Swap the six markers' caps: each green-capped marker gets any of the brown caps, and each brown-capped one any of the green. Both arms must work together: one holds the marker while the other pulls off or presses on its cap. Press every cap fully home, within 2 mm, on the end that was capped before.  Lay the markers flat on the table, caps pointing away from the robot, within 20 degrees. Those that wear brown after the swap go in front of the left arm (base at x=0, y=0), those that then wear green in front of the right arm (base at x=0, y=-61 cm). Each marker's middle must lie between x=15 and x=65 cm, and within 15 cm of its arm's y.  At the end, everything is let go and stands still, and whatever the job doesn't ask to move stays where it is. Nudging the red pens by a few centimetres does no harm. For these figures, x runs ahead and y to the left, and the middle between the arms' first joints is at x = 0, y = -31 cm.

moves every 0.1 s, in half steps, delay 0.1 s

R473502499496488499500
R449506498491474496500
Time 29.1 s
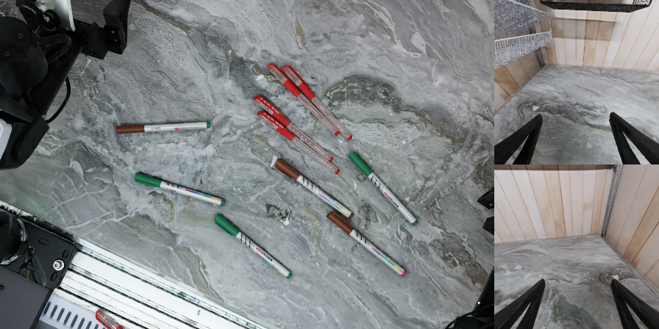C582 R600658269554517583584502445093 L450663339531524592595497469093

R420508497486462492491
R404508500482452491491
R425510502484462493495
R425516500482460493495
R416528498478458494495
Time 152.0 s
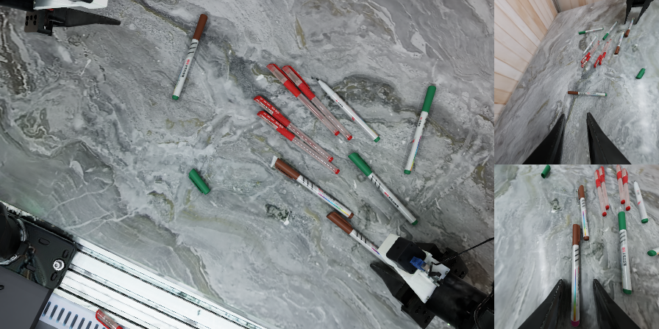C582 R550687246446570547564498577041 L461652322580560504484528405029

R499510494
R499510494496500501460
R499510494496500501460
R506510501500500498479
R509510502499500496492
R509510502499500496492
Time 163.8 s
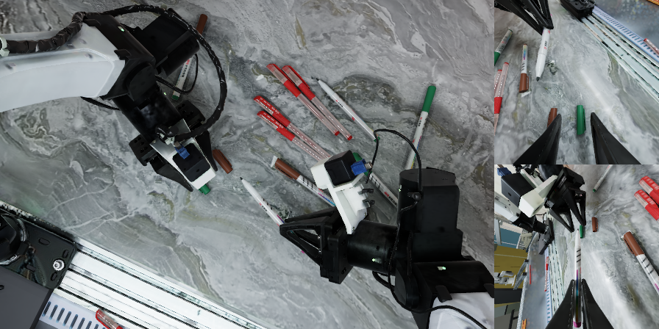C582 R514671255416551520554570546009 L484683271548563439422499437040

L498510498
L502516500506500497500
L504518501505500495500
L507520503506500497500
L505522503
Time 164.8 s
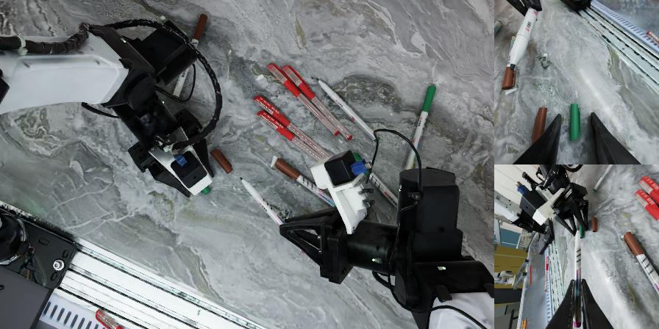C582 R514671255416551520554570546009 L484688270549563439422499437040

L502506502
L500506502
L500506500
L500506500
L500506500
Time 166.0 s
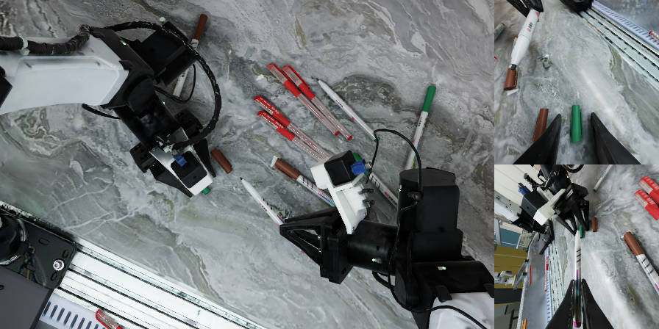C582 R514671255416551520554570546009 L485688270550562439423501437040

L498504502502500502460
L496504501502500502483
L496502499500500502488
L496502499500500502488
L496502499501500504488
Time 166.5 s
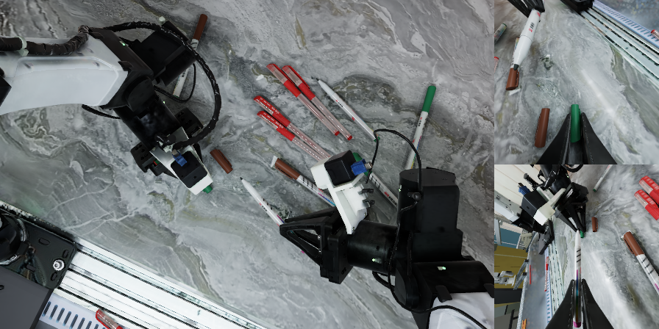C582 R514671255416551520554570546009 L485688271551562440423502436013

L496502499
L496502499
L503484506507502497490
L509464513512502490490
L513454514515500485490
L519446513513500481490
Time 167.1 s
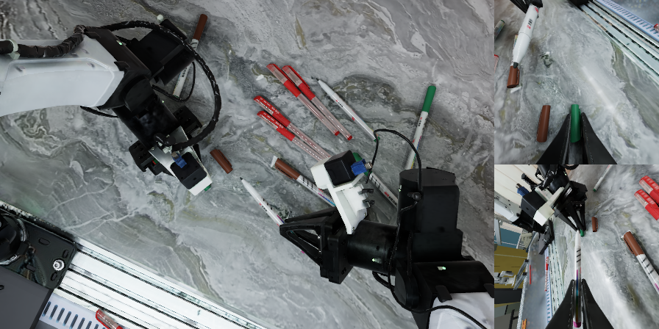C582 R514671255416551520554571546009 L484687272550567445422506437013

L522432510507498474490
L527422513507496470490
L534424520504494469490
L539432523500494469490
L542444527499496472490
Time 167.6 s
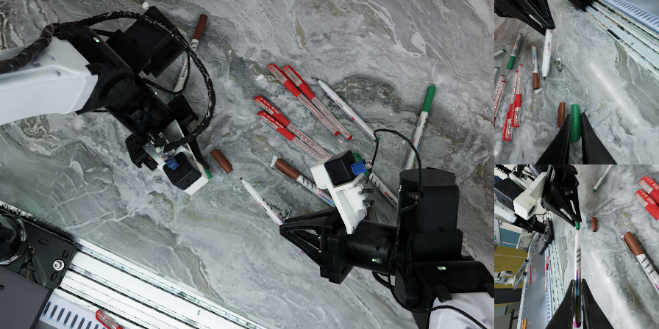C582 R514671255416551520554571546009 L486680275555568452424517437013

L544446528498496470490
L546446528498498470490
L546448516496498470490
L546450505495500472490
L546452497495502474490
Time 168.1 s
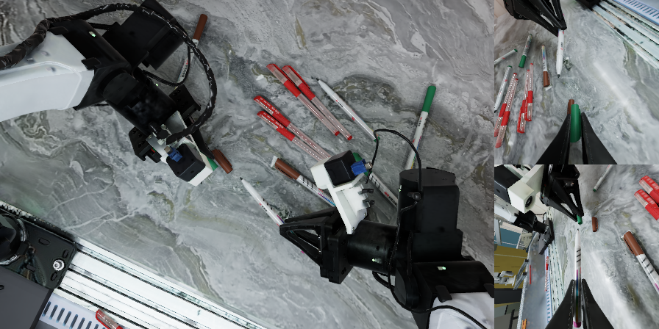C582 R514671255416551520554571546009 L488679278558568455426520435013

L546452493495502474490
L546454487495504474490
L541454490495504474490
L535454493494504477490
L529456494494502477490
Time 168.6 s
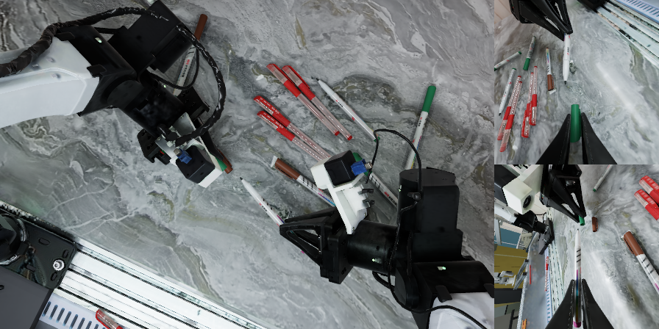C582 R514671255416551520554571546009 L491678278560567456427522435013

L528456495494504477490
L528456495494504477490
L525458493494506477490
L525460493494506479490
L521466492495504483490
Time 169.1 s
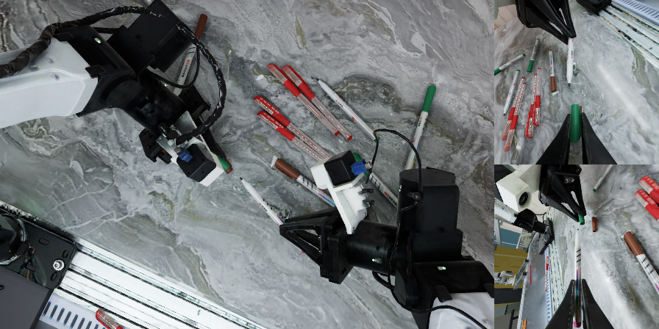C582 R514671255416551520554571546009 L492676278562565456428523434013

L517472495495504487490
L512480498496502491490
L506488501497502494490
hold
hold
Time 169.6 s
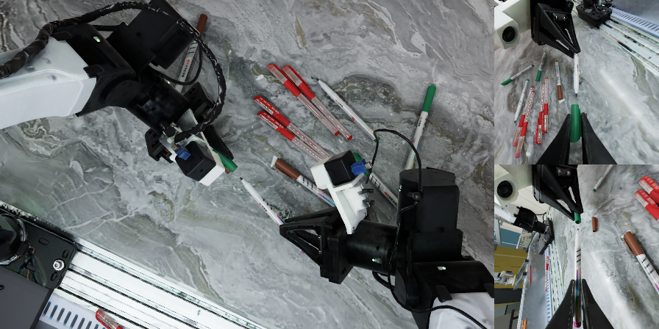C582 R514671255416551520554571546009 L495672277566559453429528435013

L496506501
L496506501
L496506499
L496506499
L496506499
L498506500
L498506500
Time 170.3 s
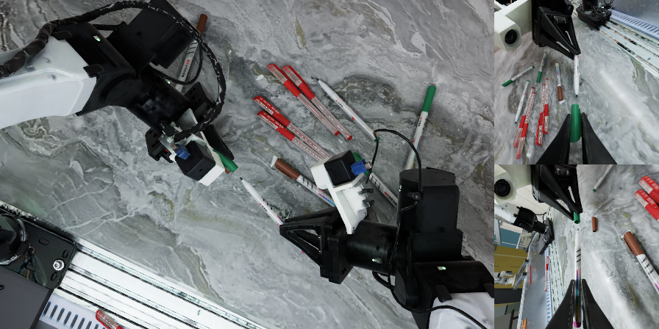C582 R514671255416551520554570546009 L495672276566559453429527435013

L498506500
L504508497
L507508493
L510510490
L509510492
L505512495
L500512500
L498512498
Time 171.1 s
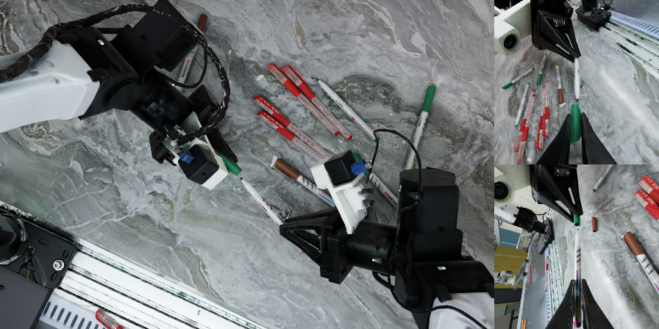C582 R514671255416551520554570546009 L496672276566558452428529436013

L498514498
L498514498
L497512496
L497510496
L498504498
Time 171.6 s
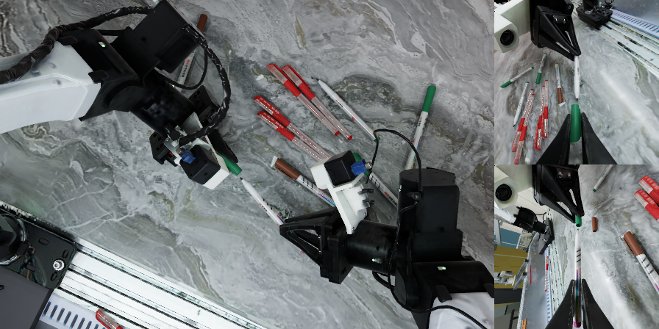C582 R514671255416551520554570546009 L496673275565559453429527435013

hold
hold
hold
hold
hold
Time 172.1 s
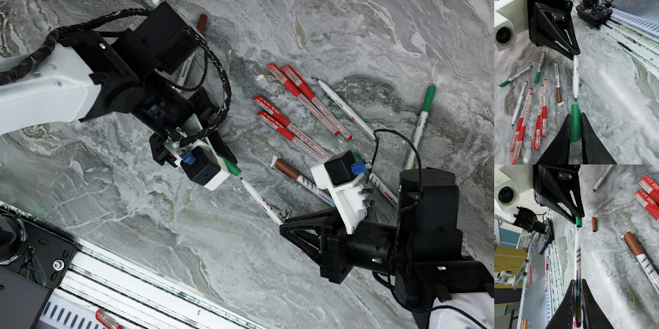C582 R514671255416551520554570546009 L496673275565560453429527435013

hold
L501500494
L504500487500504500490
L505500485
L508496486
L505496493502504500490
L505496493
L511492492499500496490
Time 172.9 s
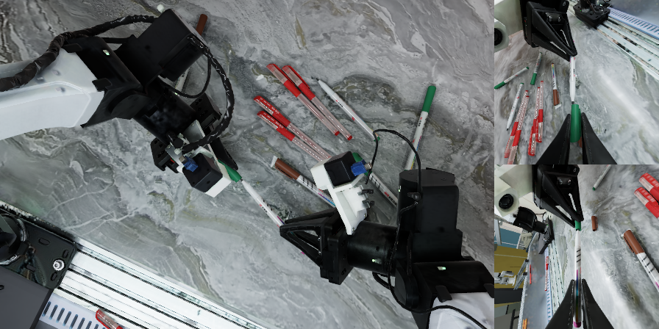C582 R514672255417552519554571545009 L496674273564560452427526436013

L519490490499494496490
R499498504 L521490484499494496490
R499494504 L525486481499496494490
R498490509507500503491 L529478480500500492490
R496486511509500504491 L532474478500502488490
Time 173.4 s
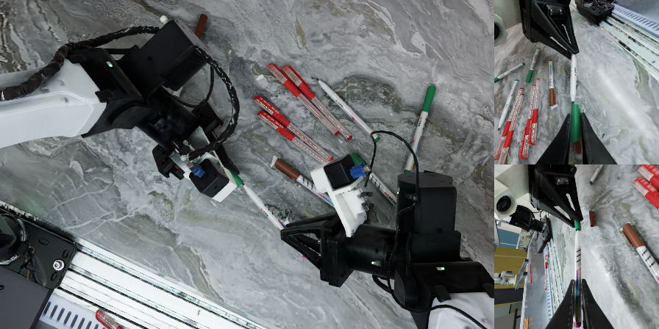C582 R514674253418554518556571542009 L497677272563563454429522433013

R495482515511498506491 L534468475501506485490
R495478517513498506491 L536462473501508482490
R493472526520498506491 L537456471498510478490
R492468530524496508491 L538450466495512474490
R489460541530496508491 L540442456492518469490
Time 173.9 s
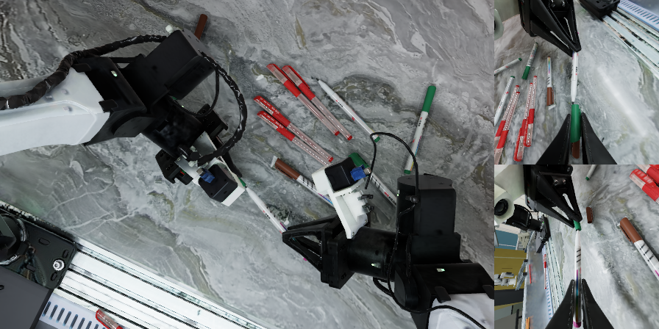C582 R515675253419555518557572540009 L497678271562565457431520431013

R487452551538494509491 L545432449489522465490
R485444562545494510492 L547424438486526460490
R483436570553492510492 L550416429484530456490
R480430579557492511492 L552412421481534453490
R480422587563492512492 L555404414478538451490
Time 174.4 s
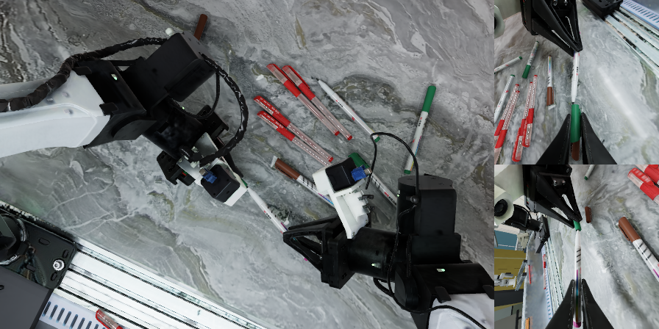C582 R515675253419556518558571539009 L498679271563565458432519429013

R480416596570492513492 L558398408478542447490
R480416596570492513492 L556398410478542447490
R479414594570492513492 L556398410478542447490
R479414594568490514492 L556396408475542446490
R479414592568490514492 L556396408475544446490
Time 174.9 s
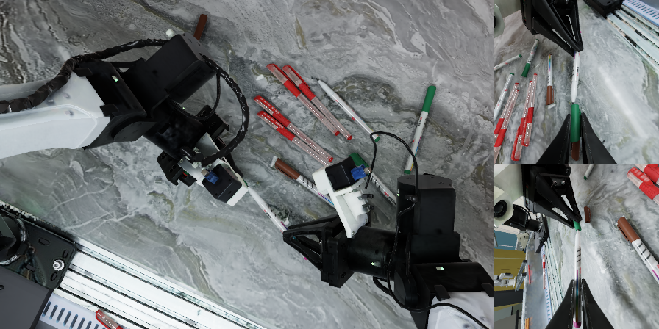C582 R515676253419556518558571539009 L498679271563566459433519429013

R479412592568490514492 L556396408475544446490
R479412592568490514492 L555396406475544446490
R478412590568490514492 L555396406475544446490
R479412592568490514492 L555396406475544446490
R479412592568490514492 L555396406475544446490
R479412592568490514492 L555396406475544446490
R478412590568490514492 L555396406477544445490
R478412590568490514492 L555396406477544445490
R478412590568490514492 L555396406477544445490
R500500500500500500492 L500500500500500500490
hold
L503496493
R498496502 L505496493
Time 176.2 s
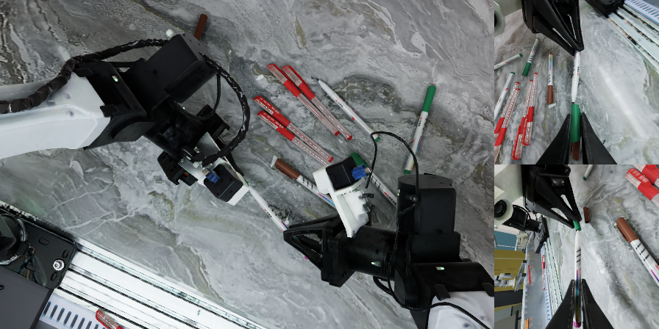C582 R515676253419556518558571539009 L498679272563567459433519428013

R495488507507498505492 L501480496498508490490
R492478510511496506492 L498466498497514482490
R488470512514494510492 L496454501495518476490
R486464513516494511492 L498442498495524472490
R491472508510496508492 L494448513497518476490
R494478503505498505492 L490458524500514480490
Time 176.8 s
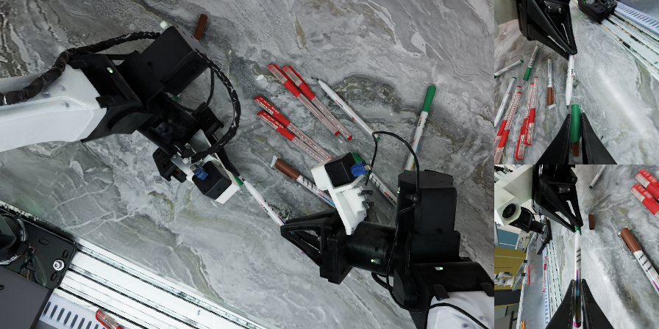C582 R514673256417551521554570546009 L497676272564561454430523433013

R498486498 L482470524499508486490
R500490498 L483478519498508490490
R499490496 L487482515498506492490
R501492496 L490482514498506492490
R501494496 L496484509498506492490
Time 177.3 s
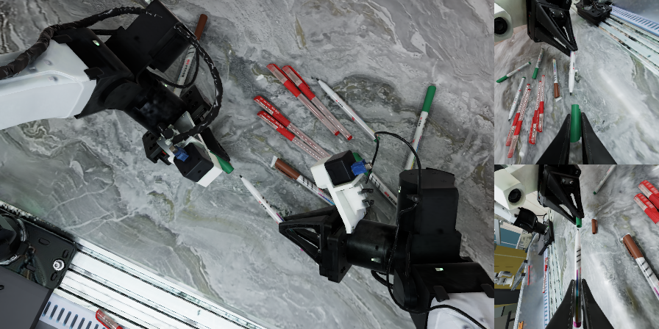C582 R513671256416550521553570548009 L493675277565560453429526434013

R501498496 L504482501498504492490
R501500496 L513482493499504494490
L517482491499504494490
L517482493499502494490
L515482495498502492490
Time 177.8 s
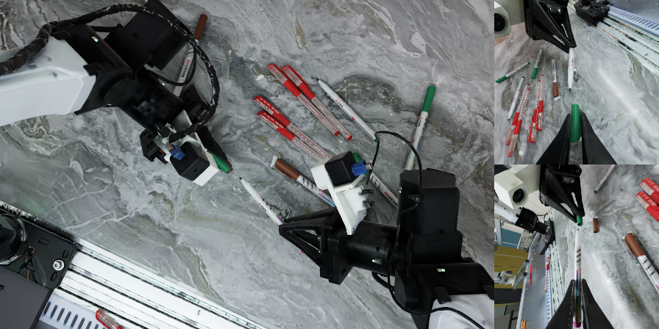C582 R513671255416550520553571547009 L493675276564560452428526435013

L512482500498500492490
L510482500499500494490
L508482500499500494490
L508484498499502494490
L508484498499502494490
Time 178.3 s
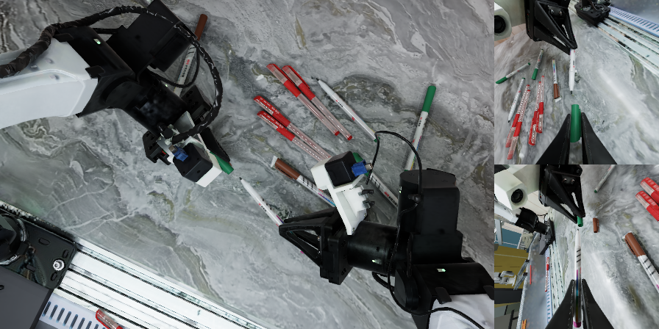C582 R513671255416550520553571546009 L493674276565559452429526435013

L506484501499502494490
L506486501
L505488503
L502492502
L500496500
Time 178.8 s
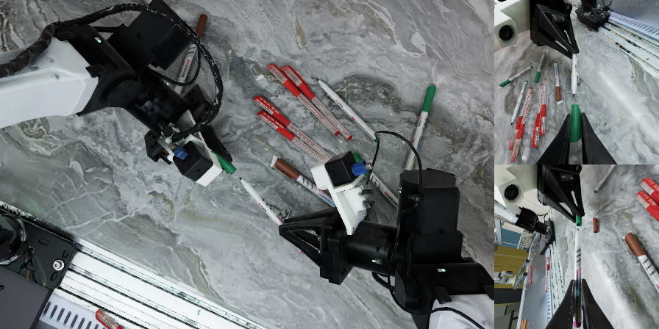C582 R513671255416550520553571546009 L495673276566557451429527435013

hold
hold
hold
hold
L504500497
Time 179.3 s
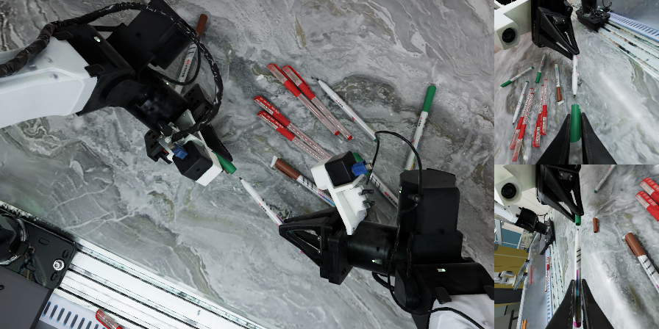C582 R513671255416550520553571547009 L494672276566557451429527435013

L509498494
L511498494
L509500496
L507500503
L505500505
L505500505
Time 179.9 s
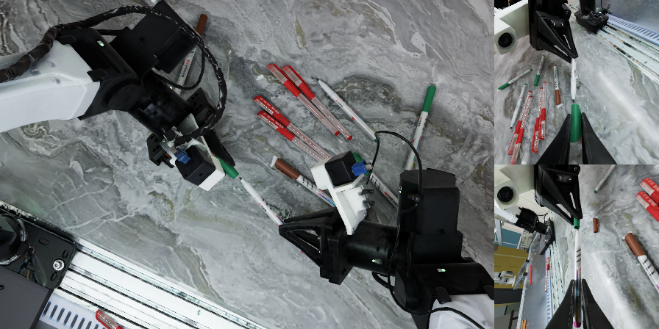C582 R513671255416550520553571547009 L495672274565557450428526436013

L505502505
L505502505
L503502504
hold
hold
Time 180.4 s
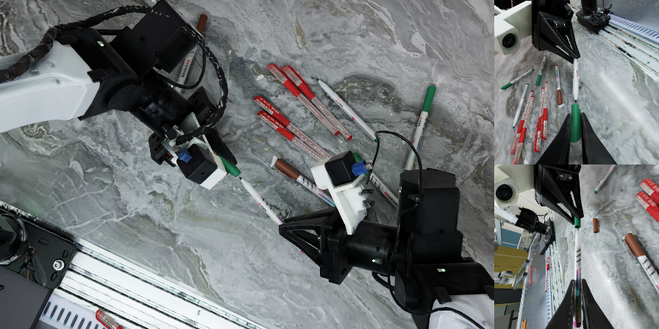C582 R513671255416550520553571547009 L496672275566557451429527435013

hold
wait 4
L501502496
L502502489500502500490
L502502487500504500490
L500502488
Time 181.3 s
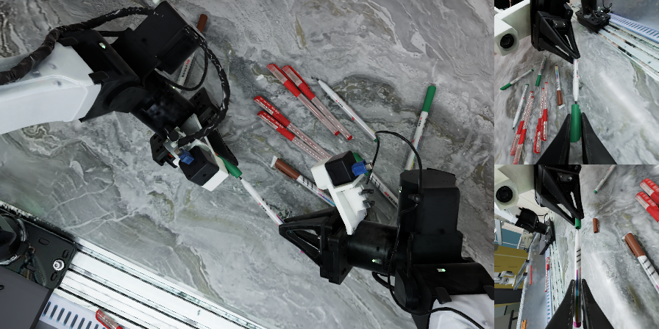C582 R513671255416550520553571547009 L497672274566557451428528436013

L498502490
L498502492500502500490
L504502491503496504490
L508504490505490505490
L511504486505490505490
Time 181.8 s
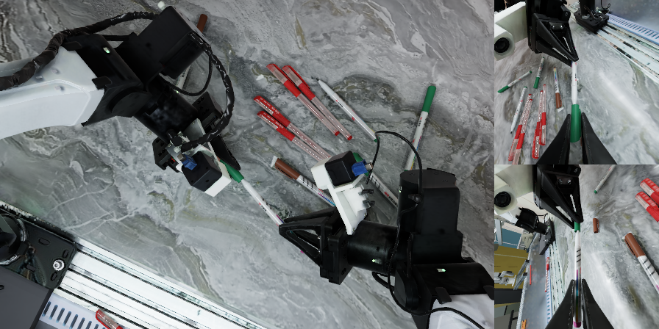C582 R513671255416550520553571547009 L498672272565558451428528437013

L511506486503490504490
L511506486499494504490
L511506486
R500500502 L510504486
R499500504502500500491 L508502486498498500490
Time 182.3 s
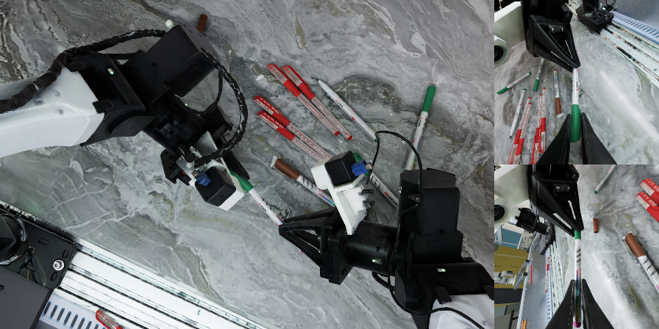C582 R514671255416550520553571546009 L500672270565561454429526435013

R498494509506500501491 L511498482497502494490
R497490515510498500491 L512492477496504491490
R495482525519498503491 L516484468491508487490
R493474536527498503491 L521474459488514482490
R491466549535496503491 L523466449486518478490
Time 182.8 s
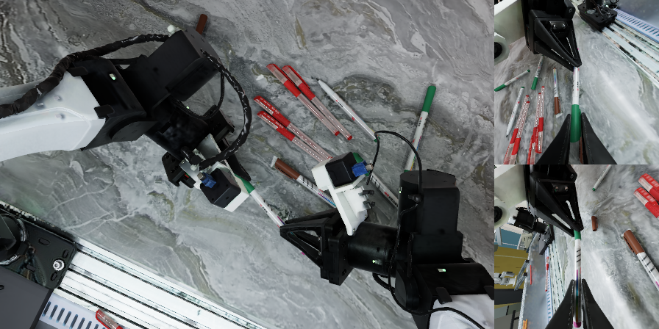C582 R514672255416551520554571545009 L501673269565562455430525433013

R491456559542496504491 L527458440485522474490
R488450567548496505491 L530452431482526471490
R486444576554494506491 L532446425479530467490
R485438582558494507491 L533442418479534465490
R484432589562494506491 L534438412476536462490
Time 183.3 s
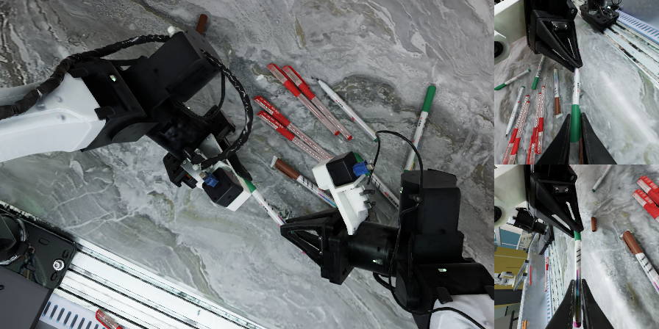C582 R514672255416551521554570546009 L501673269566561456431524432013

R484432587560494507492 L534438410477538464490
R484432585558494507492 L532440412477536464490
R487444570548496507492 L525450426480532469490
R490456553536498505492 L514462444483524477490
R491466540527498503492 L510470455486520482490
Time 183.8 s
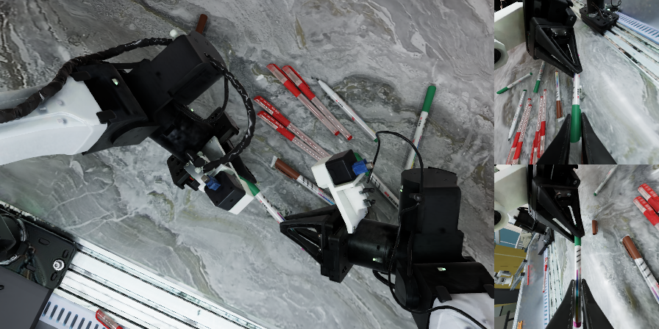C582 R514671256416550521554569548009 L503672269566560455431527433013

R493476528519500503492 L506478466491514485490
R495484517511500502492 L500488478494510491490
R497492507504500501492 L497494484497508494490
R498496498500500500492 L494500491500506498490
R499500494496500501492 L493504495502502502490
R498504488492500500492 L490508500
R499506486490500500492 L490510502503500504490
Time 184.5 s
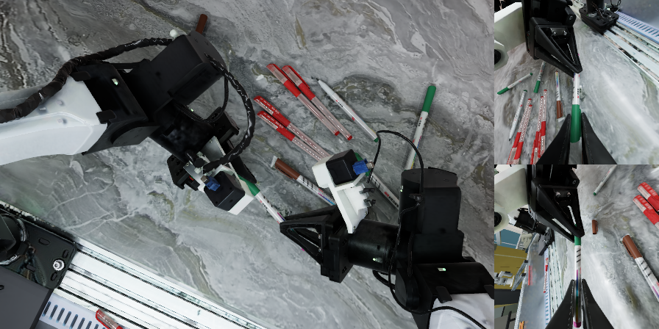C582 R514671256416550521554570547009 L503672269566560455431527433013

R499508484490500500492 L489512504503498506490
R499510482487500498492 L489514504503498506490
R498504490494500499492 L492508500503500504490
R497500496498498500492 L495504493500502500490
L495504493
L493504495
R497502496 L493504495
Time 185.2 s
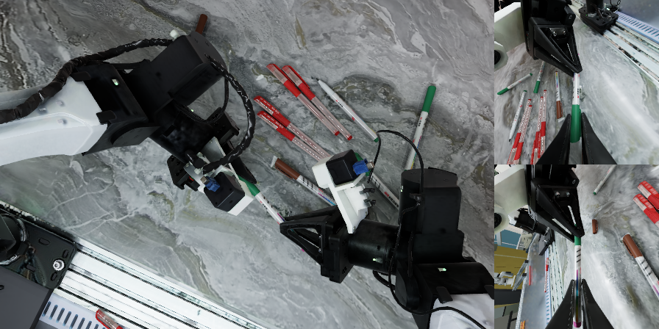C582 R514671256416550521554570547009 L503672268566560455430527434013

R497502496 L493504495
R497502496 L493504495
R497502496 L493504495
R497502496 L495504495
L495504495
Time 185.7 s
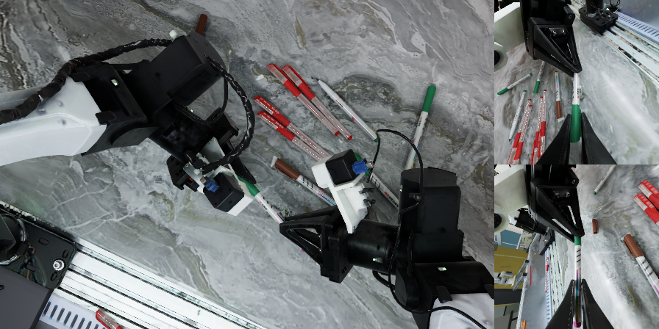C582 R513671256416550520553570547009 L502672268566560455430527434013

L497504496
L497504496
L498504498
L498504498
hold
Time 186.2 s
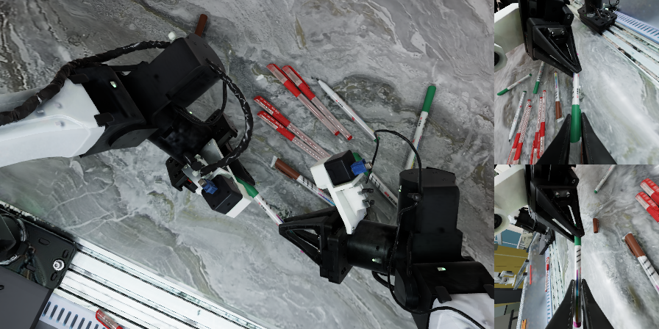C582 R513671255416550520553571547009 L502672268566560455430528434013

hold
L498502498498500502518
L498502500498500502518
L498502500498500502515
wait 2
L502498502
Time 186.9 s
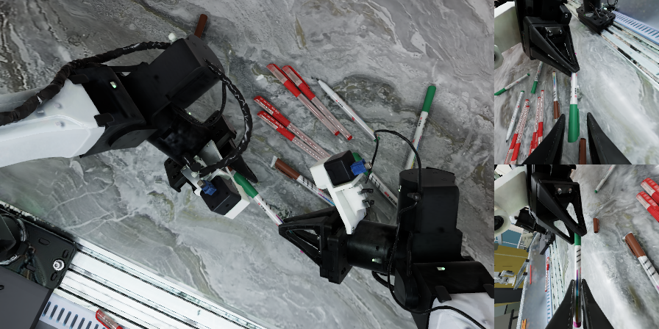C582 R513671255416550520553571547009 L501672267565560455430527434029

L492486520500502500500
L479474539500504500500
L473464548500508500500
L471458548500510498500
R524498510502512491492 L475474521498510500500
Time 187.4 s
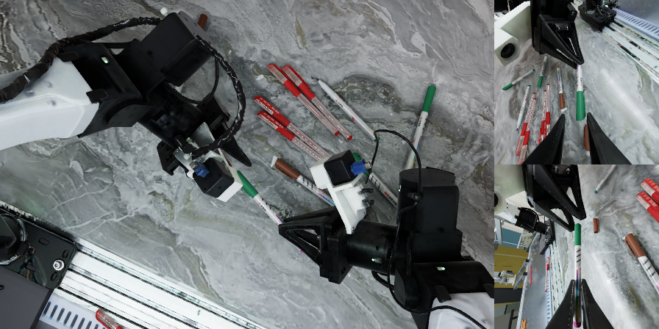C582 R513671255416550520553571547009 L499668275565562456429529436029

R546496518503522483492 L482490499494508503500
R566492526505534473492 L490498490493506503500
R581492531506540466492 L497496494494504499500
R587498530503544463492 L502494498494502499500
R591504529499546462491 L504494499
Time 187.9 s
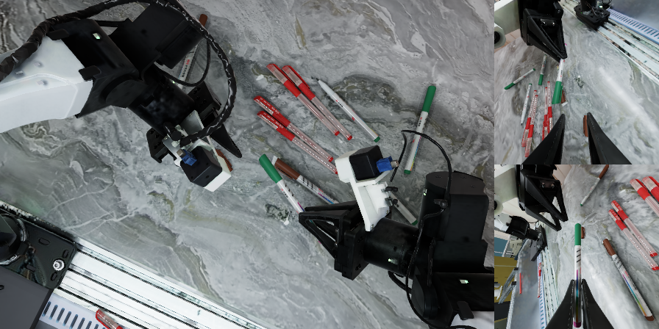C582 R523668260426557536568561542009 L496667275563562453426527438029

R593508529498548460491 L504494501
R596508533500550459492 L503494504
R598508534502550459492 L501496504
R600510536503552461492
R601514538505552460492
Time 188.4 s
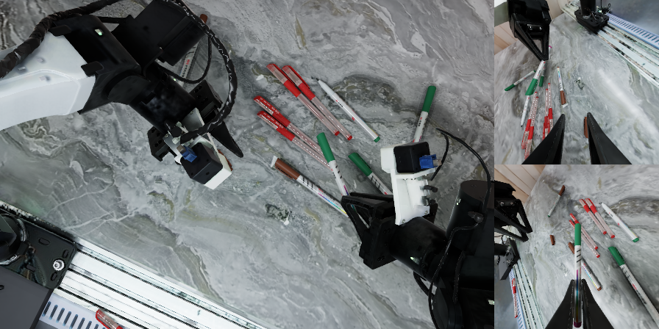C582 R538670265451570552587544522009 L496667275563561452427527437029

R601516540507552460492
R603520537509554460492
R604526535509554460492
R606536531507556460492
R608538530507556460492
